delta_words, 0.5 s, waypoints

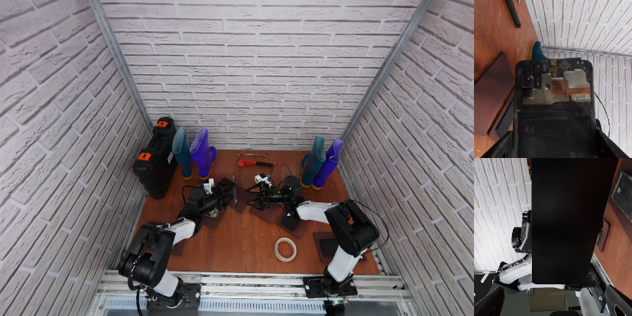R 54 732 396, -100 3 -4, 3 100 -4, 93. L -17 749 439, 80 12 59, 4 -99 14, 73. Camera 936, 1 77 64, 100 -1 0

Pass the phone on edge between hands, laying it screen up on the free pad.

R left 6 up 6 away 3 tipaway 1 tipleft 1 open 1 L right 2 up 24 near 10 tipaway 7 cw 3 tipright 2 close 12
